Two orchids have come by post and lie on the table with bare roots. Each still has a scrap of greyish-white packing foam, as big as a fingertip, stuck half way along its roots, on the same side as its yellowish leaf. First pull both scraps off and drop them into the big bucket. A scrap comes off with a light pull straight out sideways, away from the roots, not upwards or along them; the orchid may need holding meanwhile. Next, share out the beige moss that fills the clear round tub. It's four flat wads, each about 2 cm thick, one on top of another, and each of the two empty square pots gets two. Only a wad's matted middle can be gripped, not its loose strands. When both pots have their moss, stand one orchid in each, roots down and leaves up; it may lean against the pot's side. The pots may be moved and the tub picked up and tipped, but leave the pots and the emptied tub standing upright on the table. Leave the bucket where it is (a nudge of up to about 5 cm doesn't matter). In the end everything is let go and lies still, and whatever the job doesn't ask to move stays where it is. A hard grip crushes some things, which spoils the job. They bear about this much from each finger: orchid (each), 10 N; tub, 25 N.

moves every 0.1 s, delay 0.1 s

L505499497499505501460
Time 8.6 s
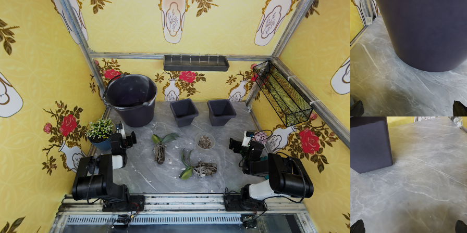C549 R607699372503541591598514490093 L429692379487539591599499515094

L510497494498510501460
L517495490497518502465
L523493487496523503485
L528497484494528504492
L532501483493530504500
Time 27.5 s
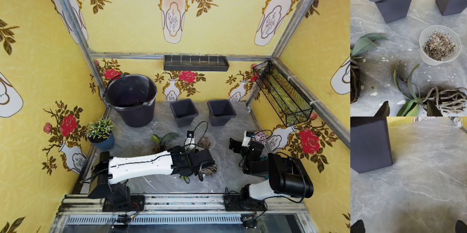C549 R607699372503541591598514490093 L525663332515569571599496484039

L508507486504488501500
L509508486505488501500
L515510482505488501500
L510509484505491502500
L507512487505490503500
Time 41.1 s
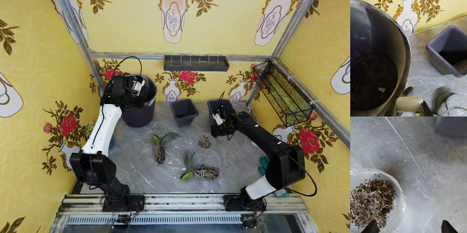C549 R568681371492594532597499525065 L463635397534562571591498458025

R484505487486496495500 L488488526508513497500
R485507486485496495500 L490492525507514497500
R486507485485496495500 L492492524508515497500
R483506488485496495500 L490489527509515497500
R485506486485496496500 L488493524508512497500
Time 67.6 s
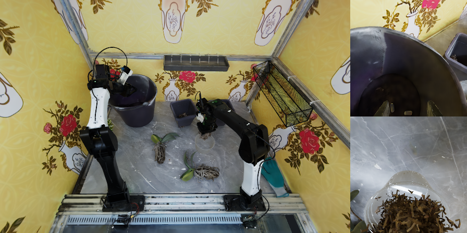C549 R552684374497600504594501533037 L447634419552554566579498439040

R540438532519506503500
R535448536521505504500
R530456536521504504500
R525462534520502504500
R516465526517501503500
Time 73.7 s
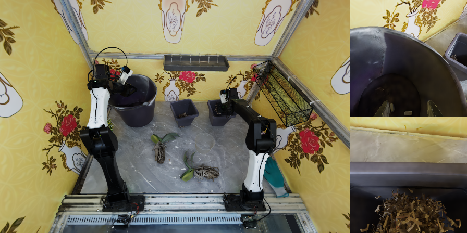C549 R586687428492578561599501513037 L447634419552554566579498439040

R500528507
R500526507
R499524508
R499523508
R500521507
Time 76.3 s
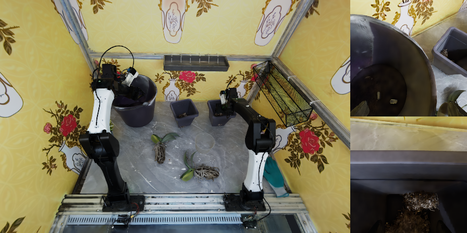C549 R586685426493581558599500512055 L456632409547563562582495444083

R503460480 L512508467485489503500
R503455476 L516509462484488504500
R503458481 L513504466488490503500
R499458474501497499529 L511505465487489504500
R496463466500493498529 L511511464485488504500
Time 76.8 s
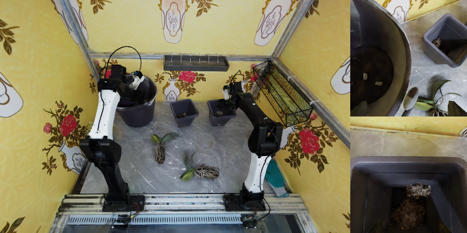C549 R587672421493581558599500512062 L463634399539573556587490452083

R494470465498492497516 L512516465484488504500
R488478459497487496500 L514521462483488504500
R482490454494484495500 L512523462483487505500
R481498454493483495500 L508522465484487505500
R479499453493482495500 L509525466484487505500
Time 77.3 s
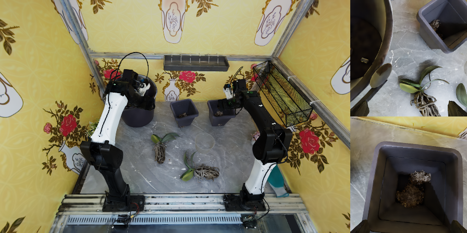C549 R584663410491583556597496523084 L470641388530584545592486463083

R479498453493481495500 L508528466484487505500
R480498454494482495500 L507528467485487505500
R480497453494481495500 L507528468485487505500
R480498451493481495500 L507529469485487506500
R482499453493482495500 L506527470486488506500
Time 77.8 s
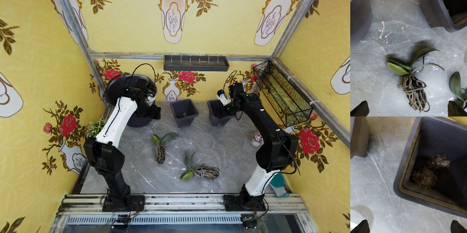C549 R576663395486587547590491543084 L476654378522593530596484477083

R481500451493481495500 L506529470485488506500
R481501449493481495500 L505531471485487506500
R483501452493482495500 L504530473485488506500
R483500451493482495500 L504534474484488507500
R484501450492482495500 L504537475483488507500
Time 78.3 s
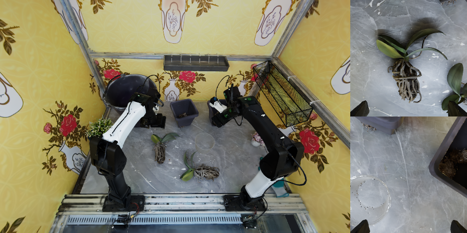C549 R568662381483591538578488562084 L481665369516597516598485490083

R486503451492483495500 L503539476482489508500
R487505449492483494500 L503541477481489508500
R488507448491482493500 L503541477482489508500
R491508451492484494500 L502537478483490507500
R493510451492483493500 L502533479484491507500
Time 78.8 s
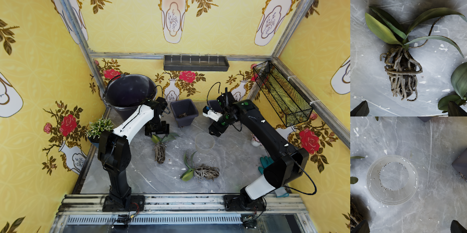C549 R559662365482595527561489578084 L484679363509600499600491503083

R495512450492483493500 L503529482486492506500
R496511454493484493500 L502524482488493505500
R496512452492484493500 L500517484490495504500
R498514451492483493500 L498509487493497503500
R499514454492484493500 L497505490495498503500
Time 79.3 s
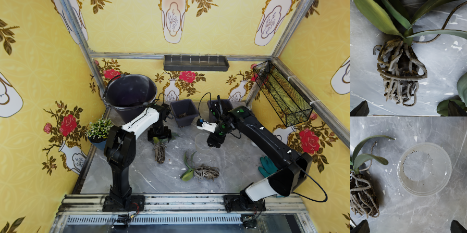C549 R554665350485597517542491590084 L486688360506599488599496511083

R499515453492484493500 L497504490495499503500
R499516453493483493500 L496504489495499503500
R500516457493485493500 L496504489495499503500
R500521460492484492500 L496504489495499503500
R499525463492484490500 L497503491496500503500
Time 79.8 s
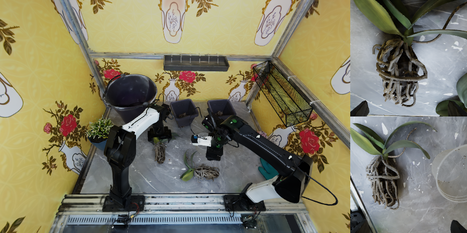C549 R550671334490599506521496598084 L486688359505599487599496513083

R501523469493487491500 L497501493497500502500
R501526476494492488500 L498501496
R502527484496497486500 L498500498
R502530486496500485500
R504527488497501486500
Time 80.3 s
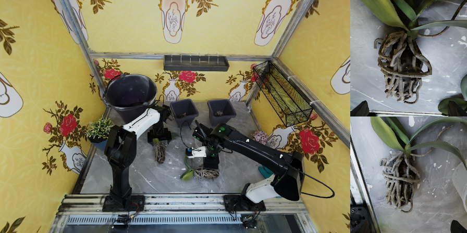C549 R547679326501600500506500600084 L485689357504599484599498513083

R506521492498503488500
R506517493498503490500
R507516494498502491500
R507515494498502492500
R508514493498502492500
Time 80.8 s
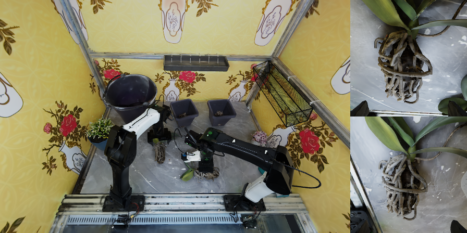C549 R545685325511599499506500600084 L485689357504599484599499513083

R508514493498501492500
R508514493497501492500
R509511493497501493500
R510508493497501494500
R510505492498501496500
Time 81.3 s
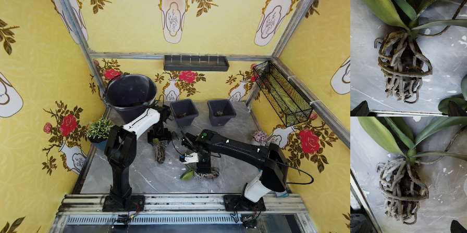C549 R544689325515599499507500600084 L485689357504599484599499513083

R510504492498501496500
R510505492497501496500
R510504492497501496500
R509503493498500496500
R507501495498500497500
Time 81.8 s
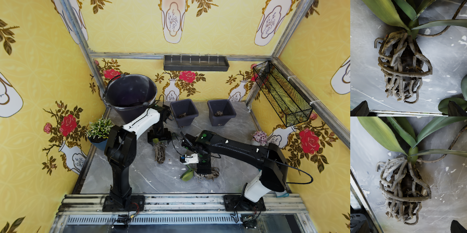C549 R545690324517599498507500600084 L485689357504599484599499513083

R505500496
R504499498
R502499499
hold
hold
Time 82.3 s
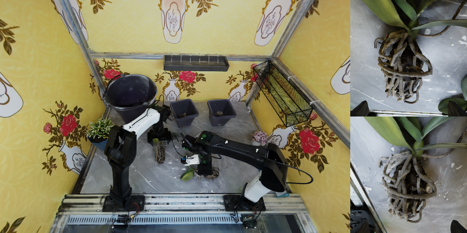C549 R547690323519598497507502600084 L485689357504599484599499513083

hold
hold
R499510501 L499510502499500501500
R499521501 L498521503
R498529501501500501495 L498530504498500501495
R495531503501500502495 L498534504498500501495
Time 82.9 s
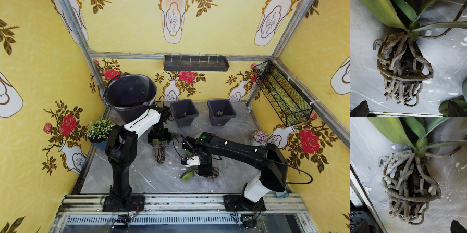C549 R548693322521598496507503600083 L485692357503598482599499513082

R491529505502500503495 L499529507500500501495
R489527506502500503495 L499525508501500500495
R489526505502500503495 L499523508502500500495
R490525504502500503500 L498523508
R490525504502500503500 L497524507
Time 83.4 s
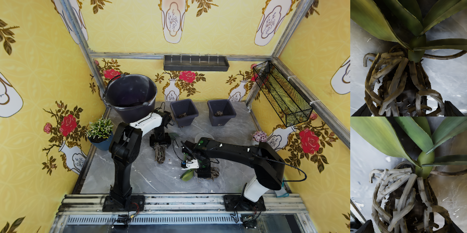C549 R548703322521598496507502600074 L485702357502598480599501513074

R490525504 L497524507
R491518504 L497517507
R492512503 L498509506
R493506502501500502495 L498504505501501500495
R495505502501500501495 L497502504501501500495
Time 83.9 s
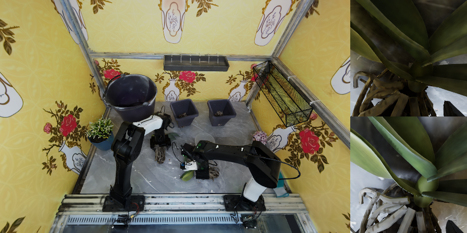C549 R546709323519598497508501600073 L485709358502598480599501514073

R496505501500500500495 L497502504500501500495
R496505501500500500495 L498502503500500500495
R497504501500500500495 L498502503500500500495
R497501501501500501495 L500500503501500500495
R497500501501500501495 L500499502501501500495
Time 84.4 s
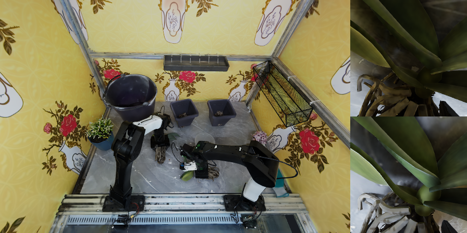C549 R546710323520598497507501600064 L485709359502598479599501514064

R498500501501500501495 L501499502501500500495
R498500501500500501495 L501499502501500500495
R498500501500500501495 L501499502501500500495
R499500501500500501495 L501499502501500500495
R499500501500500501495 L501499502501500500495
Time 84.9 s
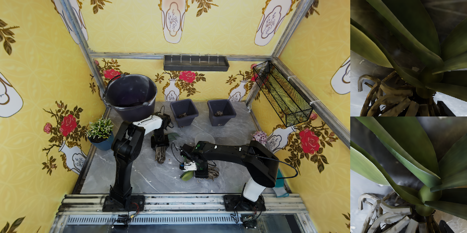C549 R546710323520598497508501600059 L484709359502598479599501513059

R499500501500500501509 L501499502501500500509
R498493501502503503500 L501493503504502498500
R496486501504505505500 L500486505506505497500
R494475501508509509500 L500475507511509494500
R493465501511512512500 L500464509515511492500
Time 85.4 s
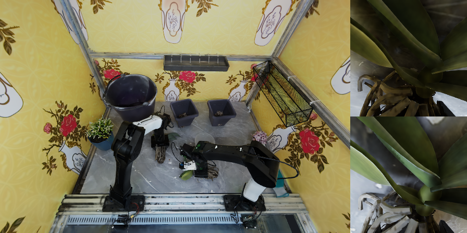C549 R545709324517599499510499599059 L485709360502598481599500511059

R494459499512514513500 L498455507517513491500
R496460499512515512500 L497454506517514490500
R498462499512516511500 L497458504516515491500
R499462500512516510500 L497462503515515491500
R499465502511515509500 L499467502513514492500
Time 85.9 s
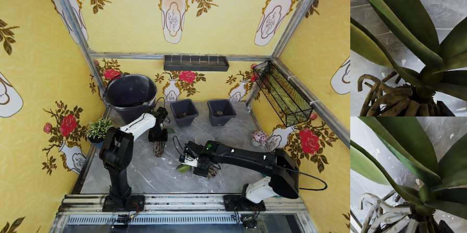C549 R540695323500599512526488596059 L485694364512599502599489495059

R498467503510514509500 L500470501512512492500
R499476504508510506500 L502480499507509493500
R500483504506507504500 L503488497504506495500
R501488504504504502500 L504493496502504496500
R501489504503502502500 L504494495501502496500
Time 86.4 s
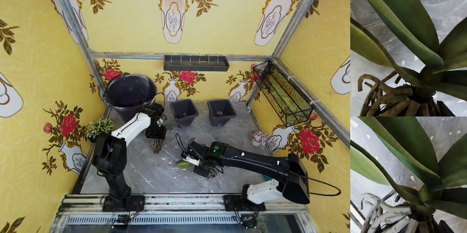C549 R540689323495598520538483591059 L483687366516598510597486483059

R500489503503501502500 L504494495501501496500
R500489503503501502500 L504494495501501496500
R500490503503501501500 L503494496501501496500
R500493503 L503494498501501497500
R500497501 L502496500
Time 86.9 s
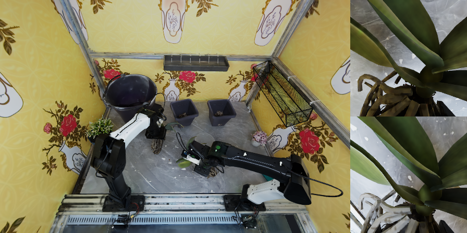C549 R540686324494597522540482590059 L484686365519598510597483481059

hold
hold
hold
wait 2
R504493511503503503500 L502493505504502498500
R508486521505506506500 L505486509507505497500
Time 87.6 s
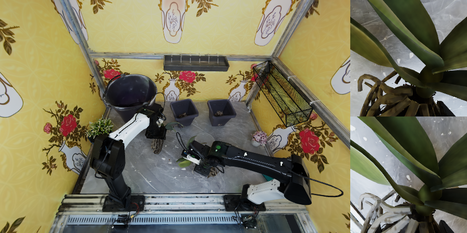C549 R540686324494597523540481590059 L484685365520597511596482481059

R514474537509510510500 L510475516512509494500
R518467550512512513500 L515464521516512491500
R518462556515513514500 L518455526519515489500
R517461558516512515500 L520451528521516488500
R516461558516511515500 L520452528522516489500
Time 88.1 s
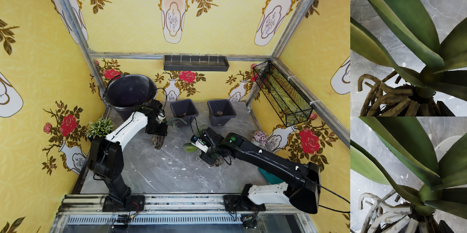C549 R548676338488593535557478579059 L488677370529594520592478468059

R515460559516511516500 L521453527522517489500
R513459559517510516500 L521453527522517488500
R511457560517510517500 L522450528522517488500
R510455561518510518500 L523449528523517487500
R510454562519510518500 L524449529523518487500
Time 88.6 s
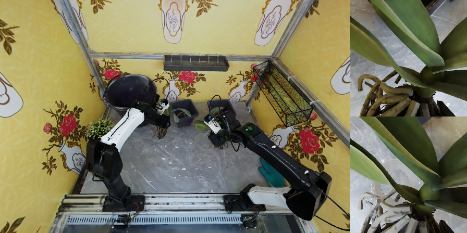C549 R559662359484582555576476560059 L494663378546583532581476446059

R508460559517509516500 L523458527521517488500
R506466554516507515500 L522465526519515490500
R504468550515506514500 L521474525516514491500
R506470550515507514500 L521478526515514491500
R507470552516508515500 L521478527516513491500
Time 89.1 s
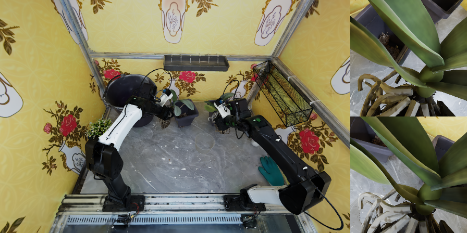C549 R566650377482570569587479544059 L500650385561569539568480429059

R508472550516508514500 L520478527516513491500
R509476552515508514500 L524478530516512491500
R510477553515507513500 L526478534516512491500
R511477555515507513500 L527480535516512491500
R513481555515506512500 L529485538515511491500
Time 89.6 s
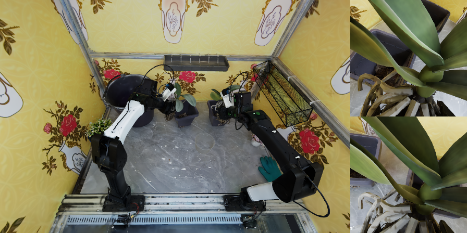C549 R572646392485560578594486530059 L506645394572558539556485419059

R513484555515505511500 L531488540514510492500
R514486555515505510500 L533491542514510492500
R514489555515504510500 L534495541513510493500
R513489551515504509500 L532498537512509493500
R511488546515503508500 L531499531511508494500
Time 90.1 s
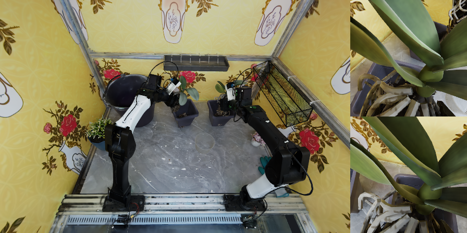C549 R579648409488553584598492519059 L514644409579548539548491413059

R509486540514502507500 L529499524510508494500
R506484531513501506500 L524496516508507495500
R506484527513501505500 L522495514508506495500
R505485525512500505500 L519495513507505496500
R505487525511500504500 L519496513507505496500
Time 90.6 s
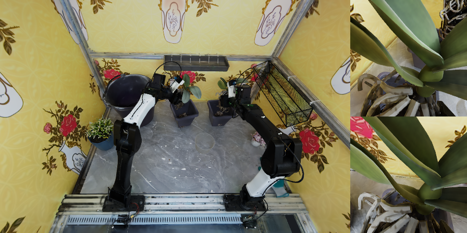C549 R583649418489547587599496514059 L520646417582543537544494410059

R505489523510500504500 L519499511506505496500
R505489521509500504500 L518501509505505497500
R505488520509500504500 L518500509505505497500
R505488521509500503500 L518499509506505497500
R505489520509500503500 L517500508505505497500
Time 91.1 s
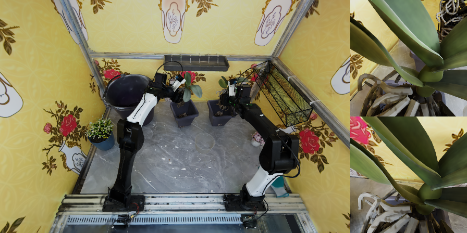C549 R584650422490545589599498512059 L522646421584541537542496409059

R504489517509500502500 L515501505504504497500
R503489514508499502500 L513500503504504498500
R503488512508499502500 L512499502503503498500
R503488512508499502500 L512499502503503498500
R502488512508499502500 L512499502503503498500
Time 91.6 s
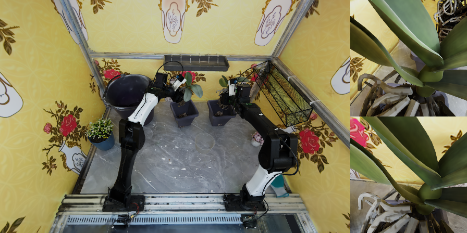C549 R585650424490544589599499511059 L523646422584540537541497409059

R502489512508499502500 L512500502503503498500
R501490510507499501500 L511501501502503498500
R500490508506499501500 L507500501502502498500
R499491505504499501500 L503498501
R499493503 L500496501
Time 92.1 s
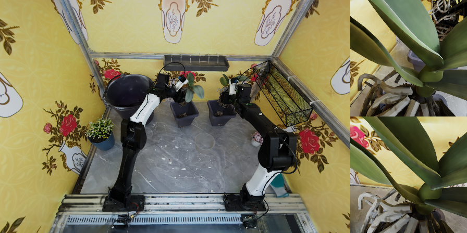C549 R586648426489539591599500512059 L527647422586538535538498408059

R500497501 L499498501
hold
R501502499 L498501500
R501503499 L498501500
R501503499 L498501499
R501503499
R500503499
R500503499
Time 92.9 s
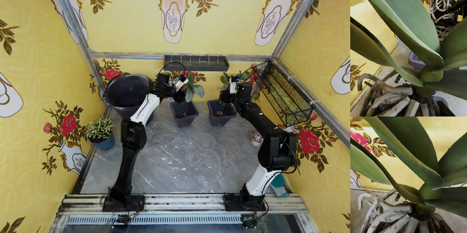C549 R586646427488537592599500513059 L527647422586536535538499407059

R500503499
R500503499 L500498499
R500503499 L500497499
R500503499 L500497499
R500502499 L499497500
R500502499 L499497500
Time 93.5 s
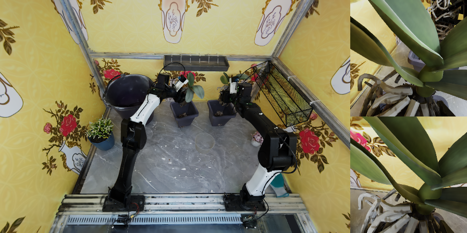C549 R586647427488537592599500513059 L527647422586537535538498408059

L499497499
L500497499
L500497499
R500514502498500499500 L501510500499500503500
R499528503495500499500 L502522502498500505500
R499542505493501498500 L503536503497500508500
R499551506491501498500 L505548505497500510500
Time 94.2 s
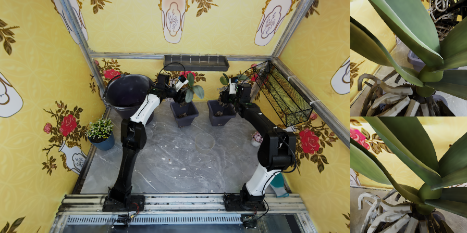C549 R586650427488540591599500513059 L527648422586538535538498408059

R499552506491500498500 L507559507496500511500
R501547506492500498500 L508569508494500512500
R500540506494500498500 L506572508493499513500
R499534505496500498500 L504567507494499512500
R499530504497500498500 L503555506495499511500
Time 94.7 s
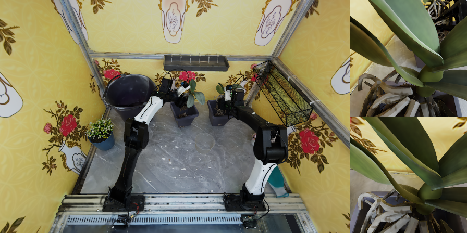C549 R586669429489552585599501512059 L529661423582546533538499407059

R500521503 L502542505497499508500
R500517503499500498500 L502538504497500507500
R500514503499500498500 L502534504498500507500
R500514503 L503534504498500507500
R501514503499500498500 L503534503498500506500
